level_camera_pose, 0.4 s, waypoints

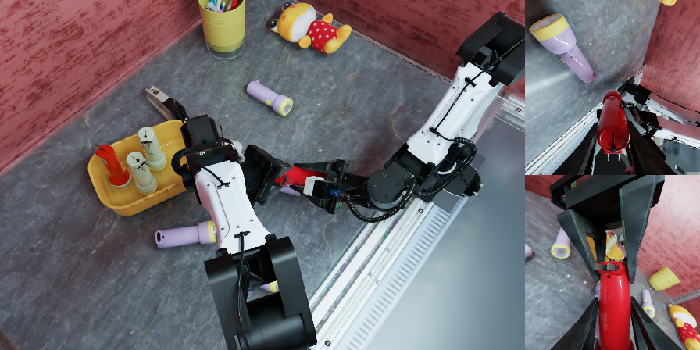R 72 739 434, -92 17 36, 18 -62 76, 36. L 37 713 422, 68 61 41, 39 -77 50, 35. Camera 862, 0 86 51, 100 0 0
R518685359408517536518438576036 L509678355568561541539423550035

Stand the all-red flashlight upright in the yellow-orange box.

R518685358408517536518438576062 L509678356567561541539423551000
